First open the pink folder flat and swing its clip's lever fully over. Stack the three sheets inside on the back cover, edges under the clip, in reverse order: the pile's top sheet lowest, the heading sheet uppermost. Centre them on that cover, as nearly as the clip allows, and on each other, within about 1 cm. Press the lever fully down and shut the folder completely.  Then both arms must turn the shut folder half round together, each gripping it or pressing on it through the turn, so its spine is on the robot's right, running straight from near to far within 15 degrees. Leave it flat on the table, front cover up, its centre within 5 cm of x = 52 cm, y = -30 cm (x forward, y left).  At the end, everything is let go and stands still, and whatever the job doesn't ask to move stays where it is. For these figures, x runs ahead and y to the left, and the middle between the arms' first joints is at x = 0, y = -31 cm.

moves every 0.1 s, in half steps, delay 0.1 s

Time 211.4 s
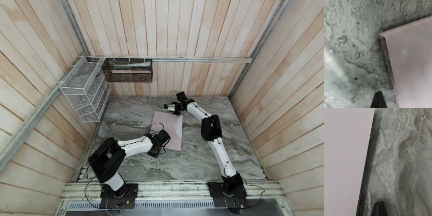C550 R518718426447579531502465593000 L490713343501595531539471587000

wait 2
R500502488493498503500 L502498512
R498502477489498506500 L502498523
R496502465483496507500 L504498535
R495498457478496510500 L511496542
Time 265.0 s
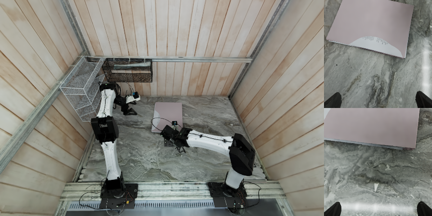C550 R521700350497587549600502504092 L457671394568573509517496402092

R511460494524502504500
R509462495522504504500
R512468492522502504500
R512466490520502503500
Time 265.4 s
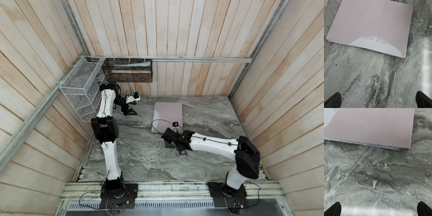C550 R522697348496584554600502506092 L457672394568573509517496402092

R511470494520504503500
R508472499515504505500 L500496500
R508478501513504504500 L500496500
R508480501512504504500 L500496500
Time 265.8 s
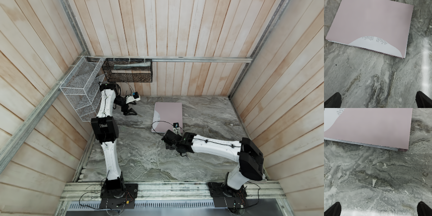C550 R522695347495582557600501507092 L457672394568573509517496402092

R508480501512504504500 L500496500
R508478501512504504500
R504482501510504504500 L500496500
R502488502508504503500
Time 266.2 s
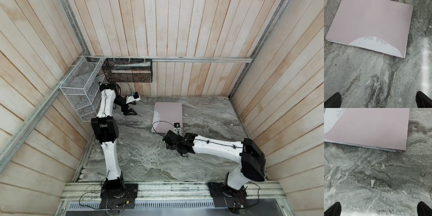C550 R523694347495580559600502506092 L457672394568573509517496402092

hold
hold
hold
hold
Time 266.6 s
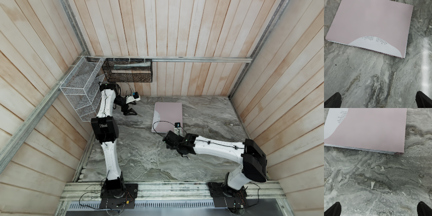C550 R523693347495579562600503504092 L457672394568573509517496402092

hold
hold
hold
hold
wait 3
